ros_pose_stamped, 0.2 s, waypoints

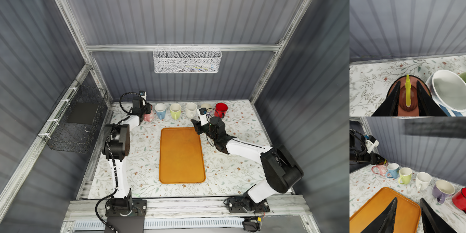R 416 -73 201, 85 45 -29, 47 -89 0, 42. L 607 251 136, 88 -9 -47, -10 -100 1, 29. Camera -124 61 901, 63 -1 -78, -2 -100 -1
right_pose: {position: {x: 0.4162, y: -0.0734, z: 0.2015}, orientation: {x: -0.780, y: -0.193, z: -0.578, w: 0.143}}
right_gripper: {position: 0.0421}
left_pose: {position: {x: 0.6073, y: 0.2513, z: 0.1359}, orientation: {x: 0.856, y: -0.040, z: 0.514, w: 0.029}}
left_gripper: {position: 0.0286}

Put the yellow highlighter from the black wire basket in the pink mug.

right_pose: {position: {x: 0.4162, y: -0.0734, z: 0.2014}, orientation: {x: -0.781, y: -0.193, z: -0.577, w: 0.142}}
right_gripper: {position: 0.0417}
left_pose: {position: {x: 0.6045, y: 0.2534, z: 0.1384}, orientation: {x: 0.859, y: -0.038, z: 0.511, w: 0.025}}
left_gripper: {position: 0.0296}
